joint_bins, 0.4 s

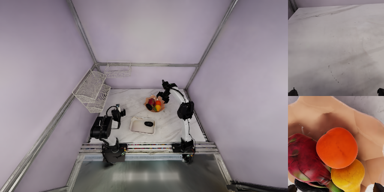R joints 15 129 126 -77 -13 50, 445 -138 133, 9 27 -96, -54 -80 -27, 90. L joints 0 92 16 52 -7 3, 366 327 60, 90 13 -42, 10 -99 -8, 93. Camera -130 68 890, 64 -2 -77, -1 -100 2

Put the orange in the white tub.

125 141 146 121 125 148 250 128 128 128 128 128 128 255
